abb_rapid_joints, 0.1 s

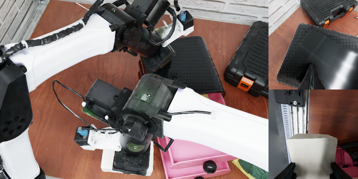R joints 75 108 102 -77 -4 -20, 93 67 174, -4 13 -99, 100 8 -3, 58. L joints -33 101 88 -40 12 16, 368 15 201, 37 -50 -79, -80 -60 0, 0. Camera -101 24 766, 53 9 -84, 18 -98 1
T_ROB_R: MoveAbsJ [74.7,108.4,102.2,-77.0,-3.7,-20.2], vmax, fine, tool0;
T_ROB_R: g_MoveTo 57.8;
T_ROB_L: MoveAbsJ [-33.4,101.0,88.2,-40.2,11.6,15.8], vmax, fine, tool0;
T_ROB_L: g_MoveTo 0.0;

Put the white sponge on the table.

T_ROB_R: MoveAbsJ [74.7,109.9,95.3,-66.7,-1.8,-15.4], vmax, fine, tool0;
T_ROB_R: g_MoveTo 17.5;
T_ROB_L: MoveAbsJ [-33.5,102.0,88.2,-41.7,11.1,15.5], vmax, fine, tool0;
